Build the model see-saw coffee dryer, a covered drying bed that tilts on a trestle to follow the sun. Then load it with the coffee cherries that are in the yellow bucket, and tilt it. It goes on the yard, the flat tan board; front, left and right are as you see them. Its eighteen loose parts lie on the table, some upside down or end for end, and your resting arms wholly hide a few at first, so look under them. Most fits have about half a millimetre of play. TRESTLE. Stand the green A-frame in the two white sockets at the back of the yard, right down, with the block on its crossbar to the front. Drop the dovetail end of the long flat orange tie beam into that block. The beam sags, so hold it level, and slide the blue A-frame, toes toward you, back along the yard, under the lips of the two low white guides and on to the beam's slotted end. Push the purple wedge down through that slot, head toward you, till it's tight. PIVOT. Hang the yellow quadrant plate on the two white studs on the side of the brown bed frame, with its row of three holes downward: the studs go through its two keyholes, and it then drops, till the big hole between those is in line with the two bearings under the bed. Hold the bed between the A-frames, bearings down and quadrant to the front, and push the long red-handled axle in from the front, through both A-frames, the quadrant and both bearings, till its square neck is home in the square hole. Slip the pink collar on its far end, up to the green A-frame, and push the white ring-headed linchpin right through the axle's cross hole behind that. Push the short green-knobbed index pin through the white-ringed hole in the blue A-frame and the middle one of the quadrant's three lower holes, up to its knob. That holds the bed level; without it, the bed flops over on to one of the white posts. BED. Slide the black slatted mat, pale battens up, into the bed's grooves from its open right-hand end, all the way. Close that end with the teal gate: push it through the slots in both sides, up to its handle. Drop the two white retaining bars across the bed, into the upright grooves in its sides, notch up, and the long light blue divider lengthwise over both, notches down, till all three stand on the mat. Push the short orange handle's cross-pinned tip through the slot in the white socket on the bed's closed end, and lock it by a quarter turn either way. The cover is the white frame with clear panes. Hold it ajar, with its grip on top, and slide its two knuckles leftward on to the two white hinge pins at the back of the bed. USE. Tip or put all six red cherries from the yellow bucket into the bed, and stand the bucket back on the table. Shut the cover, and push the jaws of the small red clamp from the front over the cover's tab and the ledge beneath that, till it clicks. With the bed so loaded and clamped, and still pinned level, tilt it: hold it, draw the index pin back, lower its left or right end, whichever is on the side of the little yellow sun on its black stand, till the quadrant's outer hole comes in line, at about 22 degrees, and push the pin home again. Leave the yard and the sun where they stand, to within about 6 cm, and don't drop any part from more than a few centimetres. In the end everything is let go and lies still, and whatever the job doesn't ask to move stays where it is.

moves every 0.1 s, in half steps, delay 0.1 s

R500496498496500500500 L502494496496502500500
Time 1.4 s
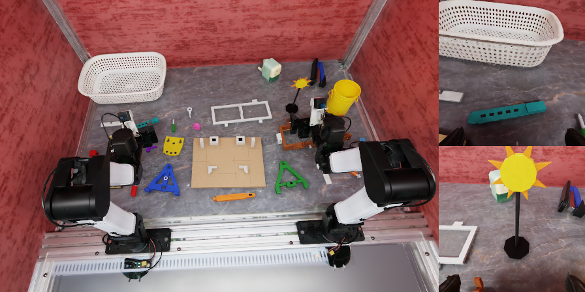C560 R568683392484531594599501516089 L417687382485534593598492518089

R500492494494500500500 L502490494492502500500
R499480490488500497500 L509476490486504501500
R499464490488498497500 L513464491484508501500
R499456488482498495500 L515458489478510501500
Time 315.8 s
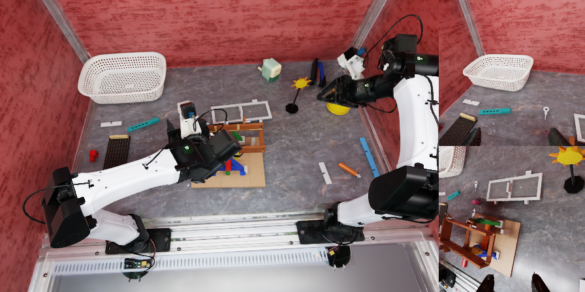C560 R566638371446575539584550520030 L463642357455515588589515543059

R520540495489500485500 L506482498
R514538495489498487500 L506486498
R514536495489498489500 L506488500
R510532495490500491500 L506488500
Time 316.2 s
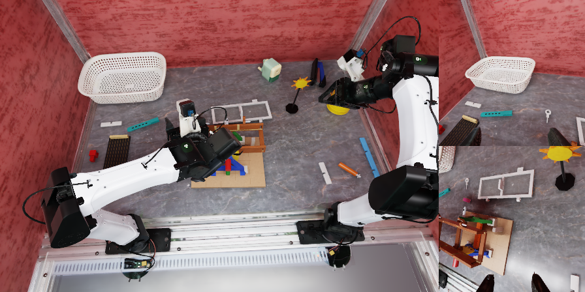C560 R568640371450578538587546519030 L463640357454514588589515544059

R506524496492500496500 L508492500
R502518498492500498500 L506496500
R500508500 L506502500
L504504500
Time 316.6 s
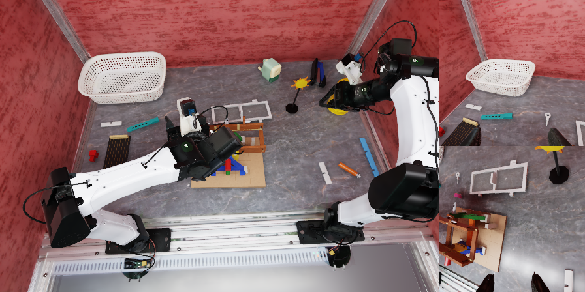C560 R569644370453581535588543517030 L463638357454512588588515544059

L502504500
R498494500
R498494500
R498494502
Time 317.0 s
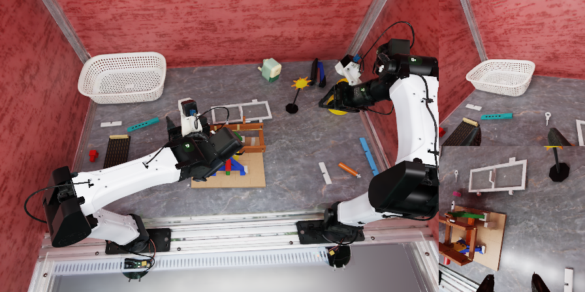C560 R569645370453582534588544517030 L463639357454511588588516544059

R498494502
R498494502
R500494502
R500494502
R500496502
hold
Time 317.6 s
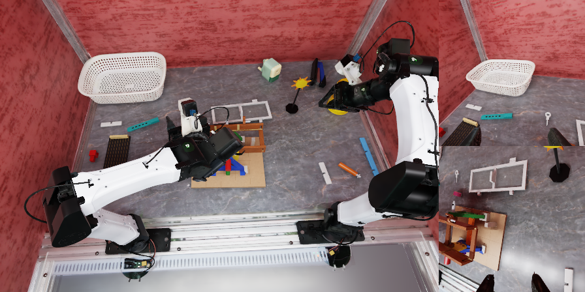C560 R569644370453581534588543517030 L463639357454511588588516544059

hold
R500516500 L477490509498494502500
R500532502500500498500 L455478517496486506500
R500530500 L436470524491480510500
R500520500 L428462528489478509500
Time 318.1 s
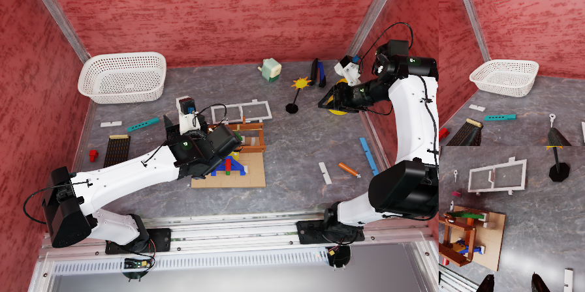C560 R569646370453582533588544517030 L460638359450511586586518548059

R502504502 L426462528485478513500
L422466527479478515500
R500504498 L414474531469476514500
R500504496 L410478537461476514500
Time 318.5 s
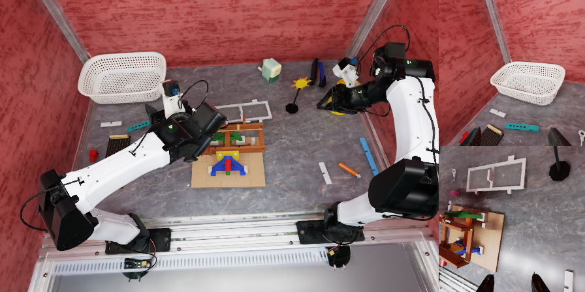C560 R569648371453582533588544517030 L447631364437512577577524559059

R500504496 L409496543451480511500
L415518549439484510500
L424542558428494502500
L434558568420500493500
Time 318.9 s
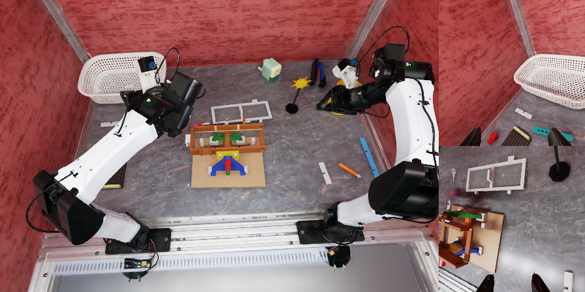C560 R569648370453582534588543518030 L432627369426520564567535566059

L458586574413514479500
L479608579410522467500
L516628573414532457500
L540636564419536451500
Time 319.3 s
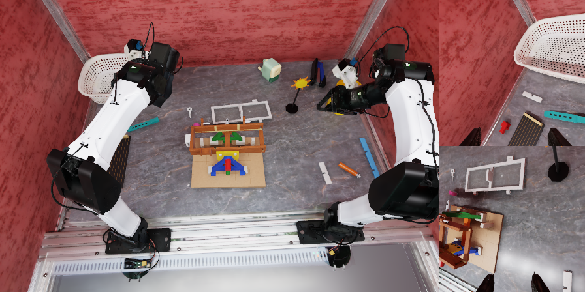C560 R569648370454582534589542518030 L421636383428549549569553549059

L567640548427540448500
L582634539435538446500
L593628526443534447500
L599620520447532447500
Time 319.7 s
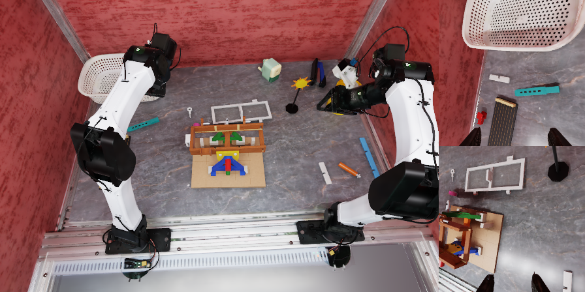C560 R569648370454582534589542518030 L429654393449577538586547519059

L602612510453528451500
L604606502457526453500
L605598492460522458500
L605592488462520460500
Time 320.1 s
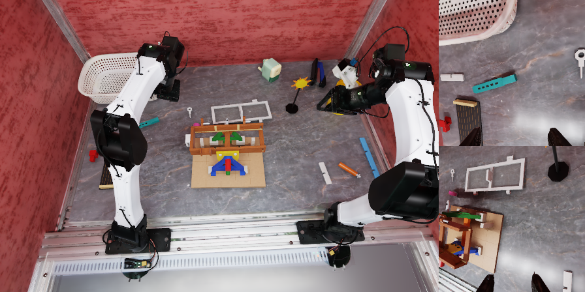C560 R569648370454582534589542518030 L442670396471592525595530501059

L603584486466518464500
L595580484468516468500
L585576479472514472500
L577572479473512474500
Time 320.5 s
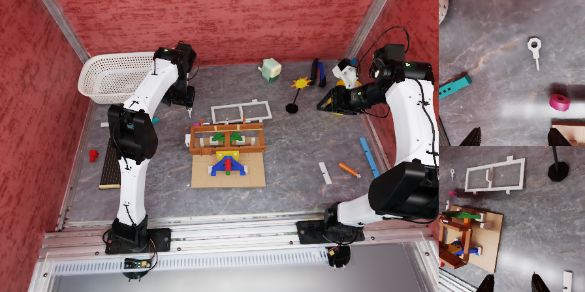C560 R569648370454582534589542518030 L455682396487598514598515490059

L569570478477510477500
L565570480479508479500
L553568483483506483500
L543572485485506487500
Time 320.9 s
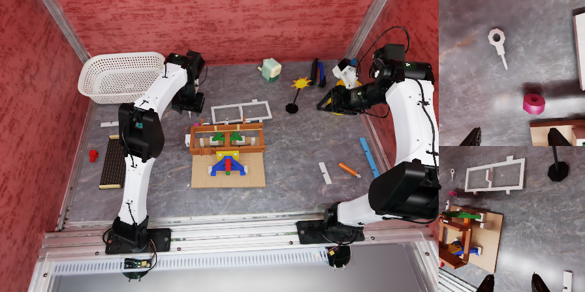C560 R569648370454582534589542518030 L464689394495600506599506484059

L527560486487504489500
L519546489488502491500
L514532493490500493500
L510526493492500494500
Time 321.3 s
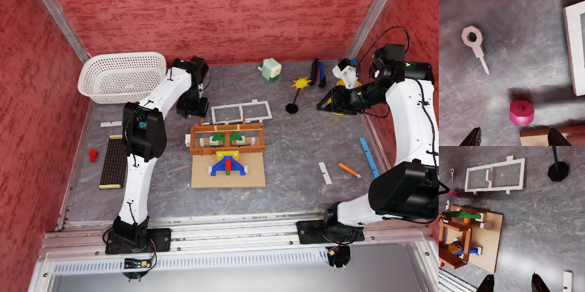C560 R569648370454582534589542518030 L467694393497600503598503483059

L510524493492500496500
L510524493492502496500
L509522490492502496500
L506516492492500498500
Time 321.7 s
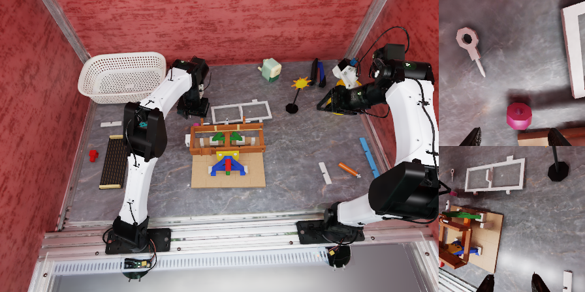C560 R569648370454582534589542518030 L468696393499600502598502483059

L502508494
hold
L500494498
L498492498
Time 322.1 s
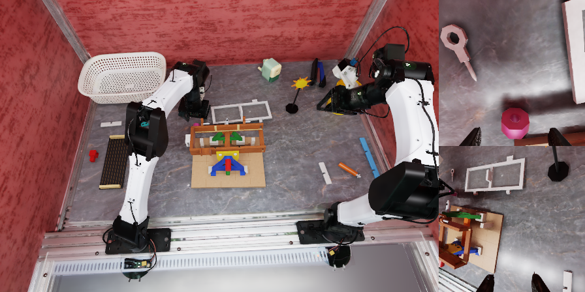C560 R569648370454582534589542518030 L469699392500600500598500483059

L498492500
L500494500
L500494502
L500496502
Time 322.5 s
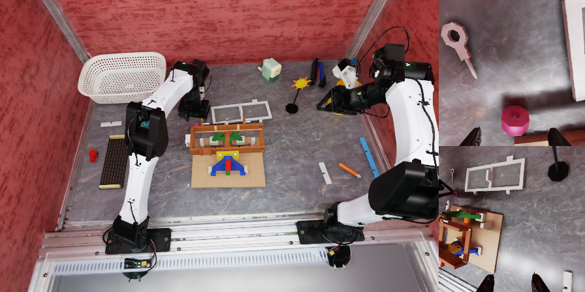C560 R569648370454582534589542518030 L469698392500600499598500483059

hold
hold
hold
hold
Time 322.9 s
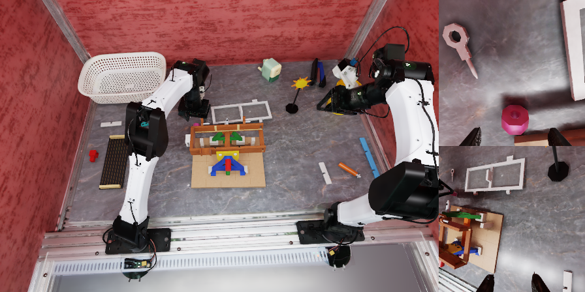C560 R569648370454582534589542518030 L469698392500600500598500483059

L500514500502502500500
L500526500502504498500
L502528498
L502524502
L504516508506504496500
L504516508504502498500
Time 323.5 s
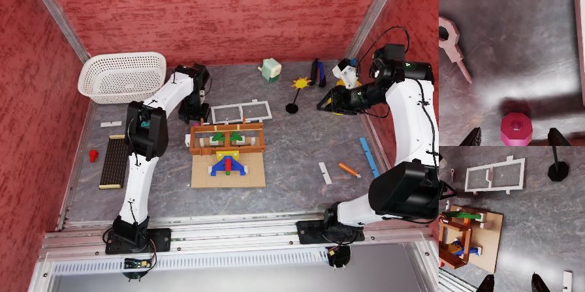C560 R569648370454582534589542518030 L468702391500600498598500482059

L504510504
L504512504
L502518504
L502518502
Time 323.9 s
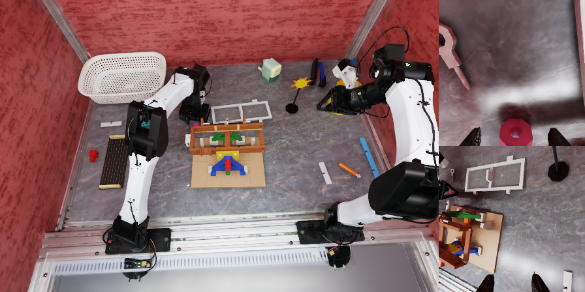C560 R569648370454582534589543518030 L469703392500600499598500481059

L500520500
L500520498
L500520498
L500516498
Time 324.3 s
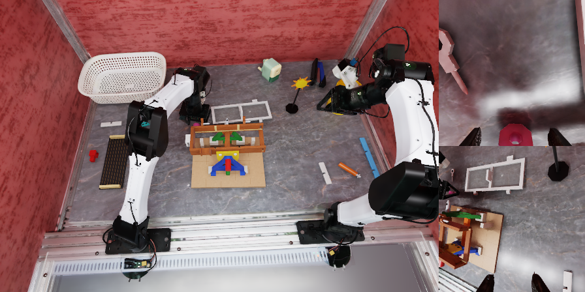C560 R569648370454582534589543518030 L469704392500600500598500481059

L500512500
L500510500
L500510498
L500510498
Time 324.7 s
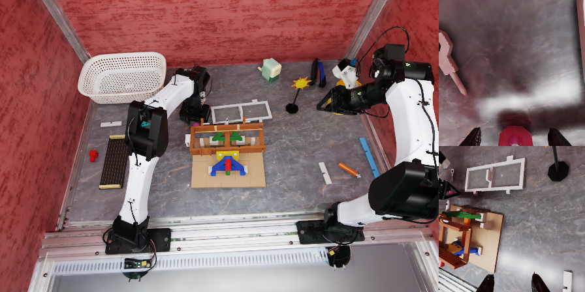C560 R569648370454582534589543518030 L469705393500600500598500481059

L500510498
L500510498
L500508498500502500460
L500506498500502500460
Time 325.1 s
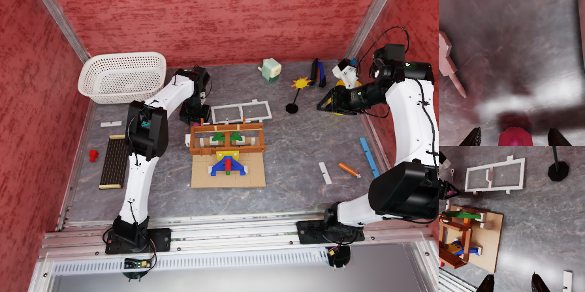C560 R569648370454582534589543518030 L469705392500600500598500481050

L500504498500500500460
L500500500500500500472
L500500498500500500472
L500500498500500500472
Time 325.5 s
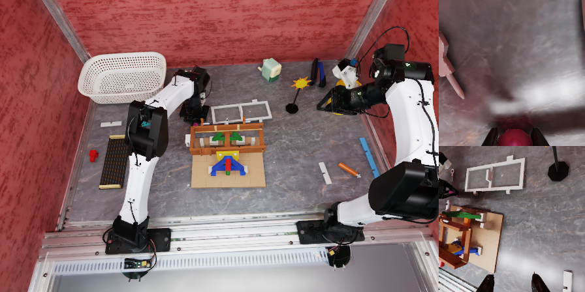C560 R569648370454582534589543518030 L469706392500600500598500481028

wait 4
L500490500
L500478502
L500464502
L502450504
L504436504502498496490
L504426500502496494490
L518420499501492486490
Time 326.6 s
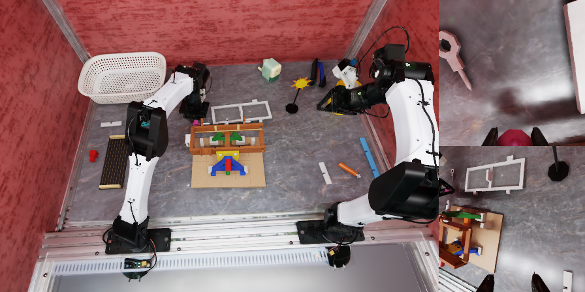C560 R569648370454582534589543518030 L469701393501600501598499481028

L528410500503486476490
L550404507508480466490
L566406508508474458490
L583400515513472455490
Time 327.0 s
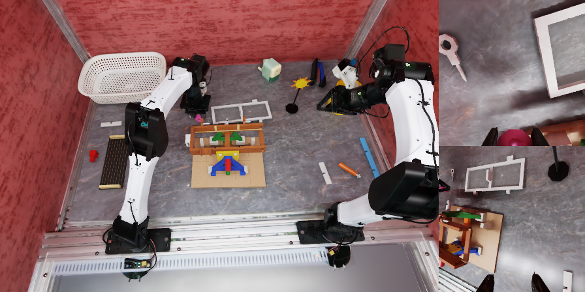C560 R569648370454582534589543518030 L474693394510599502598490486028

L599394522519470451490
L609404516518474459490
L613414513518476465490
L594434496509484479490
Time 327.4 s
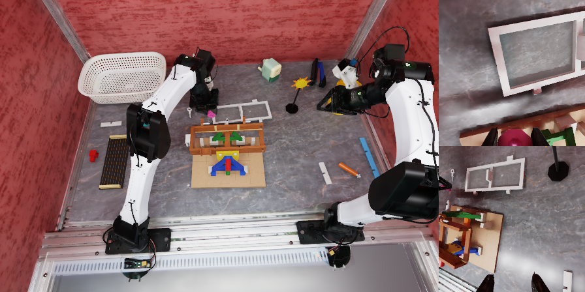C560 R569648370454582534589543518030 L487687394526597506597475497028

L573454482503488488490
L541468478498492494490
L518484475494494498490
L503488480496494500490
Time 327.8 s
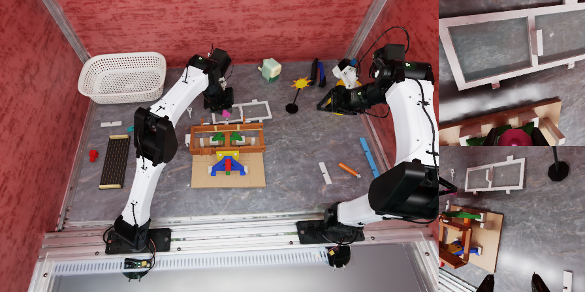C560 R569648370454582534589543518030 L499683391530595508595470499028

L499486482
L498476492
L502460500506496494490
L504452506510498493490
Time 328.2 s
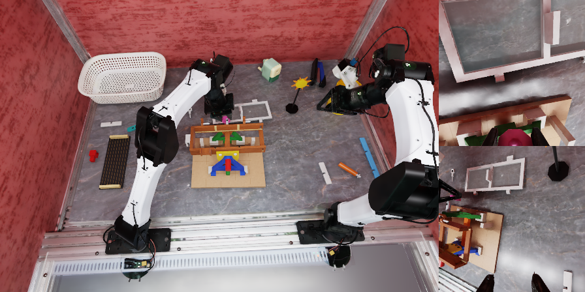C560 R569648370454582534589543518030 L498688388527596502596473502028

L504452508510498493490
L504452508510498493490
L504450506510498493490
L504454506510498493490
L504464506508498494490
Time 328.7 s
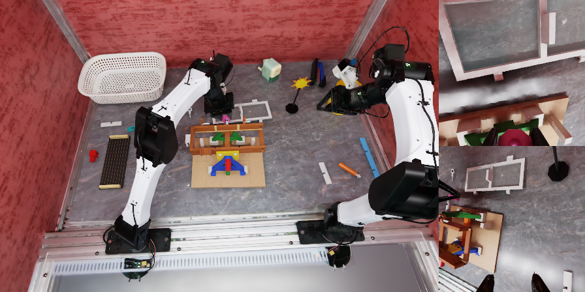C560 R569648370454582534589543518030 L499685388528596504596471501028

L504480506
L502500504
L502508502
L500510500
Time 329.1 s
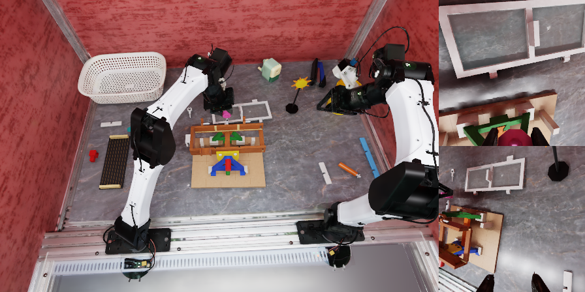C560 R569648370454582534589543518030 L499680388531595508595469501028

L500510500
L500510500
L500510500
L500510500
L500510500
L500510502
L500510500
L500510500
L500510500
L500508500
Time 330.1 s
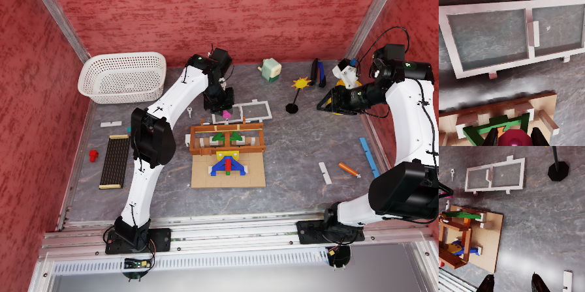C560 R569648370454582534589543518030 L499681389531595508595469501028

L500506500
hold
hold
hold
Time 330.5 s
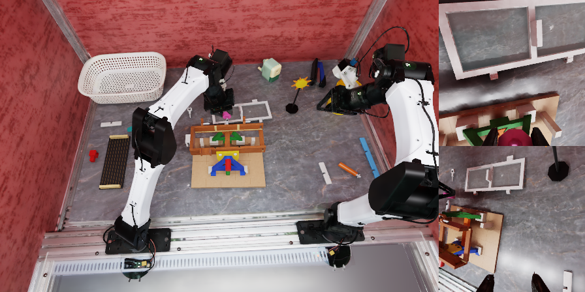C560 R569648370454582534589543518030 L499682389530595507595469501028

L500496496500500496490
L500496492500498494490
L498496492500498494490
L498488492
L500470500506500494490
L502466500506500494490
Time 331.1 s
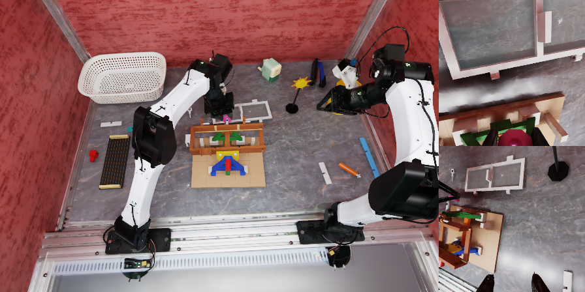C560 R569648370454582534589543518030 L499686387531595504595469503028

L500466500506500494490
L500466498506500494490
L500468500506500496490
L500476498
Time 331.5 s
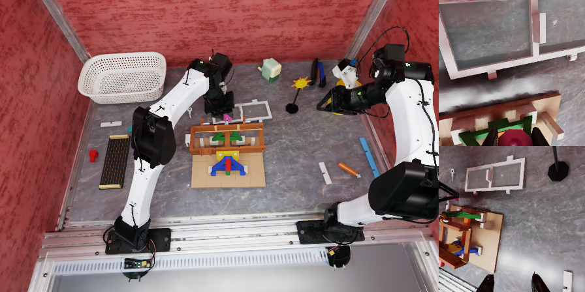C560 R569648370454582534589543518030 L500684387532595505595468502028

L498490498
L498504500
L498508498
L498508498
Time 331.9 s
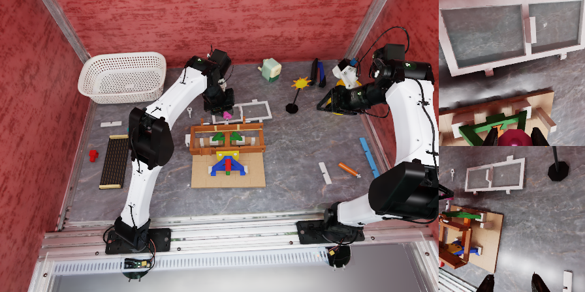C560 R569648370454582534589543518030 L500681387533594507594466501028

L498508498
L498508500
L498508498
L498508498
L498508498
L498506500
L500504500
L500504500
L500504500
L498504500
L498504500
L500504500
L500504500
L498506502498500498490
L496508502496498496490
L498508502
L498506502
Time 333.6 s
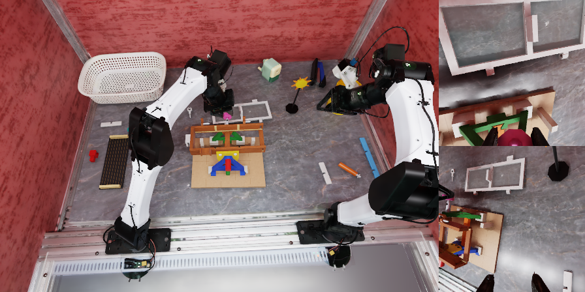C560 R569648370454582534589543518030 L499681387533594506594467502028

L502502504
L502504502
L502502502
L502502504
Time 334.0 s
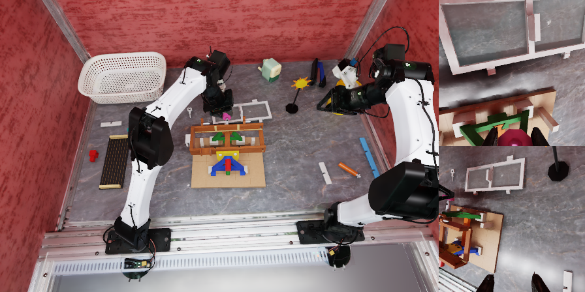C560 R569648370454582534589543518030 L499682387534594505594466502028

L502500504
L502500504
hold
hold
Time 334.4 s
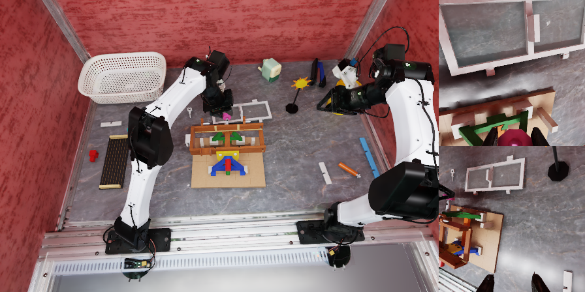C560 R569648370454582534589543518030 L499682387535594505594465503028

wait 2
L500502496498500498490
L500502494498502496490
L501500490
L503494488
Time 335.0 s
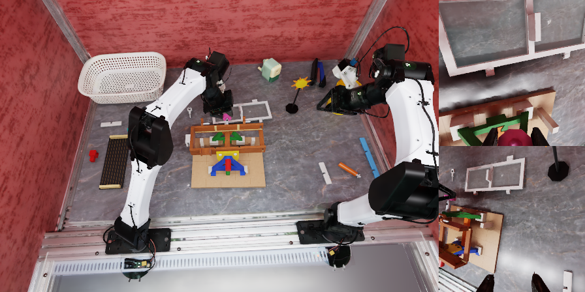C560 R569648370454582534589543518030 L499683387536593504593464503028

L503486484
L503480480500502496490
L504470474
L505460476504502494490
